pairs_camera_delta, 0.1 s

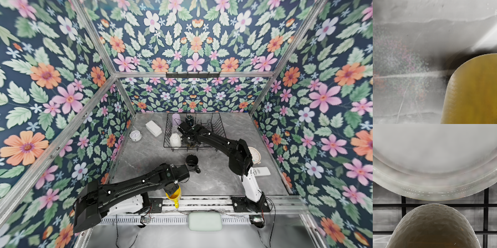R 34 126 827, 0 28 96, 100 -2 1, 80. L -98 358 644, -7 60 80, 66 63 -41, 8. Camera 801, 0 -63 -77

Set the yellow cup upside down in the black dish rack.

R: position x=+6 y=-11 z=-35 rotation rx=-1.7 ry=+1.0 rz=-0.8 grip=+1 | L: position x=-2 y=-36 z=-23 rotation rx=-0.8 ry=+0.4 rz=+1.5 grip=-8
